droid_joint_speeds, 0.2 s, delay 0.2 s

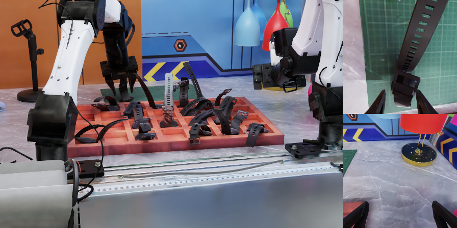R joints 4 89 19 46 11 3, 374 -317 82, 91 -15 -40, -14 -99 4, 96. L joints -23 138 117 -48 2 -22, 508 94 41, 31 -15 -94, -4 -99 15, 47. Camera -1071 299 471, 93 -21 -30, -22 -98 0

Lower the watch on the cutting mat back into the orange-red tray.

[0.00, 0.00, 0.00, 0.00, 0.00, 0.00, 0.00, 0.00, 0.01, 0.01, 0.00, 0.00, 0.00, 0.85]
